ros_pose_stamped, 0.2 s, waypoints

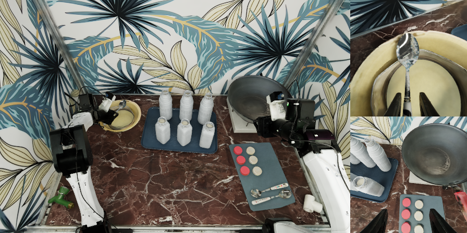R 343 -280 287, 73 11 -67, 14 -99 0, 58. L 549 359 68, 65 -36 -68, -45 -89 3, 26. Camera -97 51 884, 61 -1 -79, 0 -100 1
right_pose: {position: {x: 0.3432, y: -0.2797, z: 0.2873}, orientation: {x: -0.912, y: -0.066, z: -0.405, w: 0.029}}
right_gripper: {position: 0.0579}
left_pose: {position: {x: 0.5490, y: 0.3588, z: 0.0684}, orientation: {x: 0.891, y: -0.208, z: 0.388, w: 0.109}}
left_gripper: {position: 0.0264}

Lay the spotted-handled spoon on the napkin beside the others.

right_pose: {position: {x: 0.3433, y: -0.2795, z: 0.2875}, orientation: {x: -0.911, y: -0.065, z: -0.405, w: 0.030}}
right_gripper: {position: 0.0583}
left_pose: {position: {x: 0.5577, y: 0.3594, z: 0.0663}, orientation: {x: 0.891, y: -0.207, z: 0.394, w: 0.091}}
left_gripper: {position: 0.0272}
